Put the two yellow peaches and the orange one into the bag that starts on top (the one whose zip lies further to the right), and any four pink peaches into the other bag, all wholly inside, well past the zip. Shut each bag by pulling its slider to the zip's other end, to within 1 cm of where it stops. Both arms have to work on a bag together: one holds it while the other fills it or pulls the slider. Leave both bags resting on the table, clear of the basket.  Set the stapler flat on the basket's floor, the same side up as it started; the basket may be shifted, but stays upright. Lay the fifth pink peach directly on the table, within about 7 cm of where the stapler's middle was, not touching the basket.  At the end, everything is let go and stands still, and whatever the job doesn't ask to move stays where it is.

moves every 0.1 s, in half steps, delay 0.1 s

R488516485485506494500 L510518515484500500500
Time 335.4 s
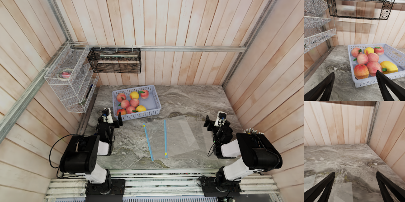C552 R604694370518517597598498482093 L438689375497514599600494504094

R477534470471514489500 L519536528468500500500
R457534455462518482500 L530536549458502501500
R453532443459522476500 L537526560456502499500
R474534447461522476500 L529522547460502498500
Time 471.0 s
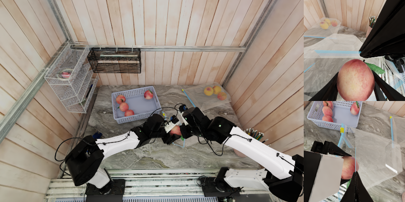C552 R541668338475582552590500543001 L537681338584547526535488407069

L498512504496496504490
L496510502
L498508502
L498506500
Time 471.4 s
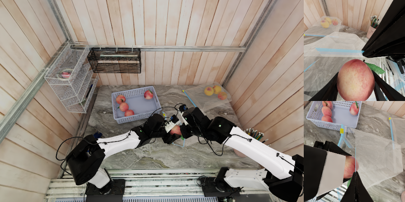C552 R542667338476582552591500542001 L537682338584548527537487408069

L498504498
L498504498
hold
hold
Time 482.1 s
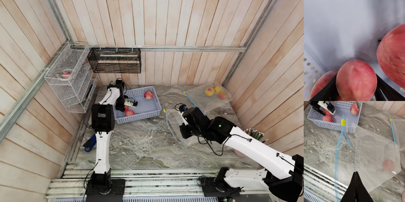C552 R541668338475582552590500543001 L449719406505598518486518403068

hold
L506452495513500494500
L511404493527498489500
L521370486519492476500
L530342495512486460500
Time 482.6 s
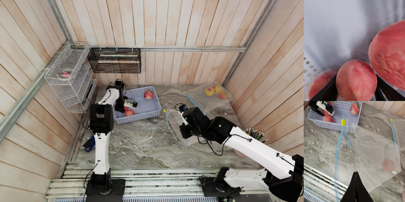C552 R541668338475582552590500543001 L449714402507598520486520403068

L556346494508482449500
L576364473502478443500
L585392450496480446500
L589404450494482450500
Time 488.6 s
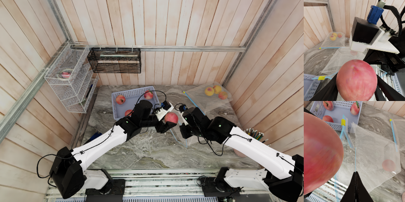C552 R541668338475582552590500543001 L529658341588537530535490407068

L519580492496494502500
L513588494494496505500
L508598495493496507500
L504582498493496507500
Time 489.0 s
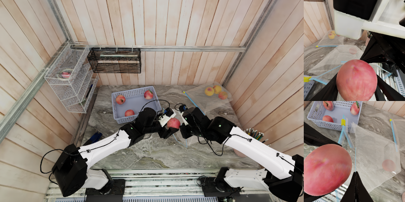C552 R541668338475582552590500543001 L532667339588538530536490407068

L510570499493498507500
L514558500493498509500
L516560498491500511500
L512560497489500513500
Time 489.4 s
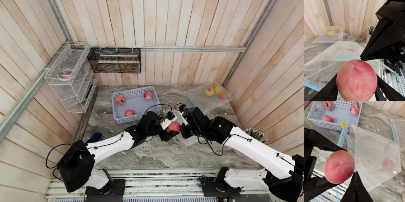C552 R541668338475582552590500543001 L534674339587540529536490407068

L508550499491498511500
L508542499493498511500
L508538499493498509500
L508538501493500509500
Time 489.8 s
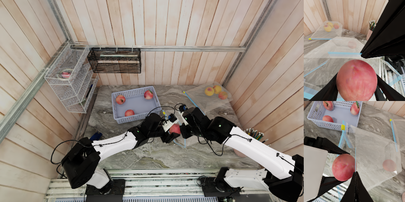C552 R541668338475582552590500543001 L535678338585544528536489407068

L508540501493500509500
L506536501493498509500
L504530500493498509500
L500524500495498507500
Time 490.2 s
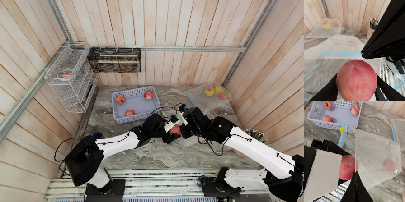C552 R541668338475582552590500543001 L537680338585546527536489407068

L498524500495498507500
L496528498493498507500
L496528498493498507500
L496526498493500507500
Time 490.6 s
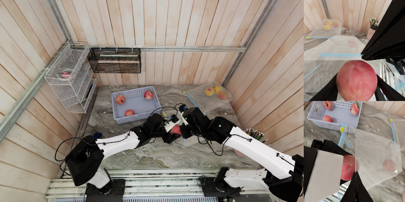C552 R541668338475582552590500543001 L537680338584546528536489408068

L496522498494500505500
L498516498
L498508498
L498506498
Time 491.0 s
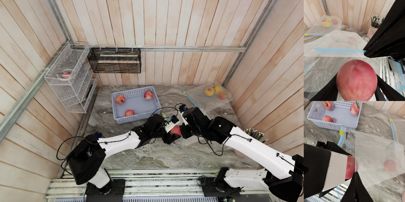C552 R541668338475582552590500543001 L537683338583548527537488408068

L498504498
L498504498
L498504498
L498504498
L500504498
L500504496
L500504496
L498504498
L498504498
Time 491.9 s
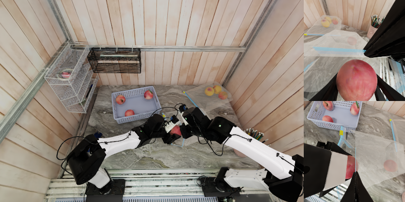C552 R541668338475582552590500543001 L537683338584548527537487408068

hold
hold
hold
hold
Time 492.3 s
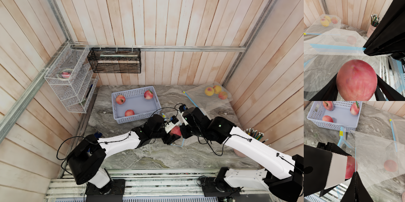C552 R541668338475582552590500543001 L537683338583548526536487408068

hold
L500498500500500500515
L502498500500500500515
L500498502502498500510
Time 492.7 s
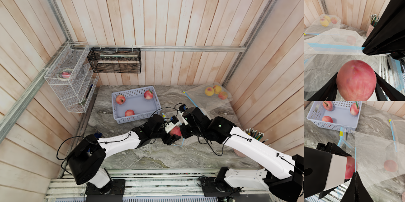C552 R541667338476582553591500542001 L537683337584548525535487407082

L499498506
L499498506
L498498504
L475490489498502504500
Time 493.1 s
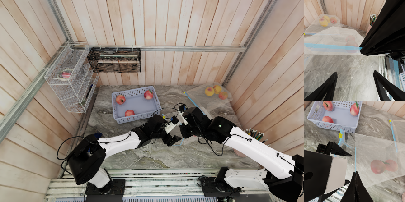C552 R541667338475582552591500543001 L537683337584548525535487407082

L449480476495504507500
L438476469493506509500
L421454479495508507500
L416444487496514502500
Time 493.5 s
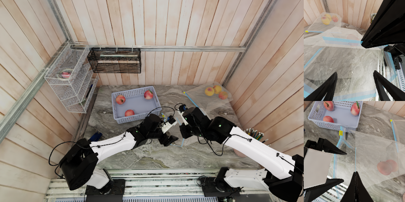C552 R541667338475582551590501543001 L529679336582550526537486408082

L414448504496510502500
L423448515496510500500
L439448517496510498500
L447454530490500501500
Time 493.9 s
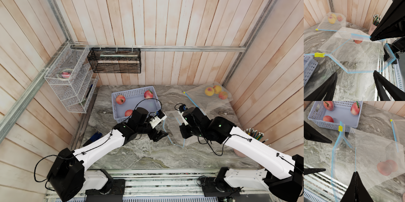C552 R541668338475582551590501543001 L515674341581553526540484409082

L452462540485488506500
L467472532485488506500
L468488540477484511500
L461502549471478513500
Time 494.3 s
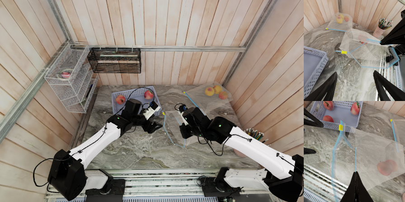C552 R541668338475582551590501543001 L509669349577556530547481414082

L465502546473480511500
L461498551473476511500
L459498551471476513500
L467496544475480511500
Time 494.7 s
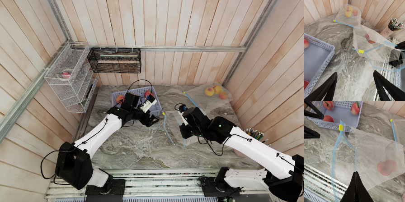C552 R541668338475582551590501543001 L503670359569565532559474423082

L461500547475476511500
L455506545471474513500
L464504536477478511500
L452512536475476511500
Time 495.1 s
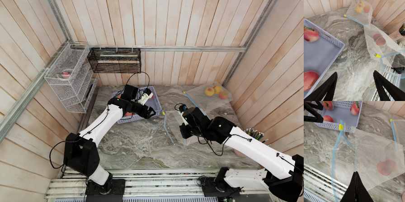C552 R541668338475582552590500543001 L497671369561572534570471435082

L443522527471474511500
L452516521477480509500
L446522520475476511500
L441528515473476511500
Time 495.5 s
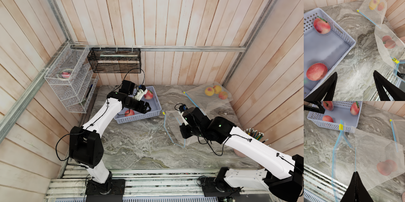C552 R541668338475582552590500543001 L489675374553579532579469447082

L451520514477480509500
L443528516475476511500
L439532515471474513500
L449524512475478511500
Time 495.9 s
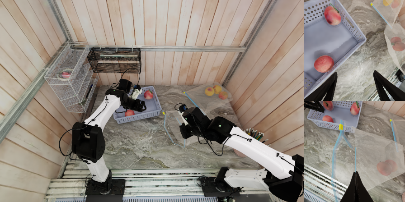C552 R541668338475582552590500543001 L481680378544585529586469460082

L441528513473474511506
L437532509471472511506
L449524508475478509500
L443528508473476511500
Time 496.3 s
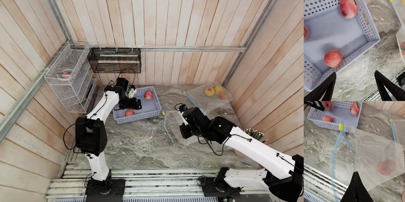C552 R541668338475582552590500543001 L472686383535590525592471476087

L446528504471476511500
L448526506473478509500
L452524505477480509500
L462518502481484506500
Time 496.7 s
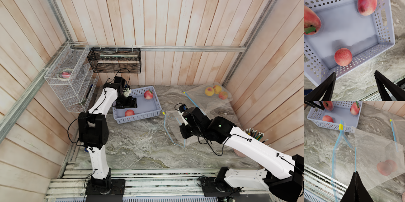C552 R541668338475582552590500543001 L464691386528594520596474489087

L472512503484488504500
L478506502486490502500
L480506500488492501500
L482506498488492501500
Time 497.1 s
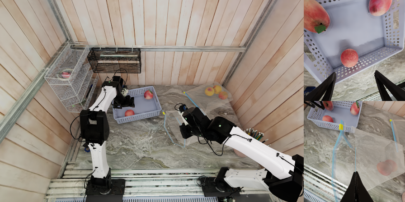C552 R541668338475582552590500543001 L460693389525595518597475494087

L484506498488492501500
L486506500488492501500
L486506500488492501500
L487504493490494501500
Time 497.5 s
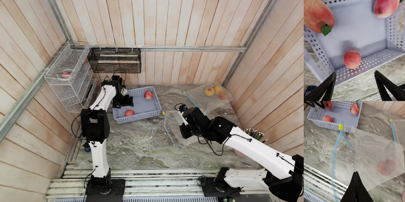C552 R541668338475582552590500543001 L458694391523596517597477498087

L491502491490496499500
L495498489492498499500
L497498488492498499500
L497498488492498499500
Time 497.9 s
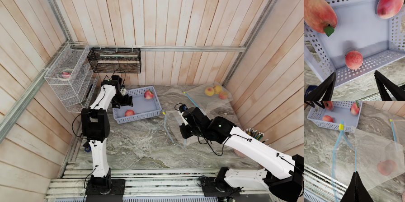C552 R541668338475582552590500543001 L457694391523596516597477499087

L499498488492498499500
L499498490494498499500
L499500492
L499502494
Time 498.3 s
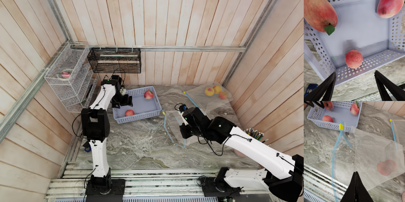C552 R541668338475582552590500543001 L457694390523596514597477500087

hold
hold
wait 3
L508528497488492503500
L513554490475484509500
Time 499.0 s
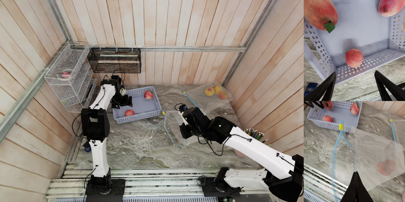C552 R541668338475582552590500543001 L457694390523596513597477502087

L519578492473488511500
L519580490477494511500
L517558490485500508500
L509542493491500505500
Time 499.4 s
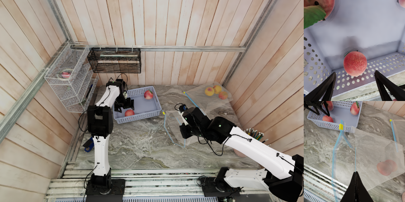C552 R541668338475582552590500543001 L459707389520598501598480509087

L506538495492500505500
L508538495493500507500
L508538495493502507500
L509534493495502507500
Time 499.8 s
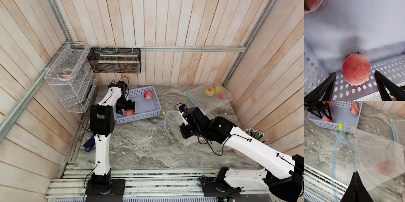C552 R541668338475582552590500543001 L460712389519598498598481511087

L507528493496502504500
L505524493496502504500
L505526491494502505500
L505530489492504505500
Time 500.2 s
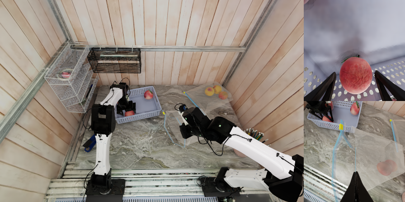C552 R541668338475582552590500543001 L461714389519598497598481511087

L505528489492504505500
L505520489494504505495
L505510491498504504495
L503504494498504504491
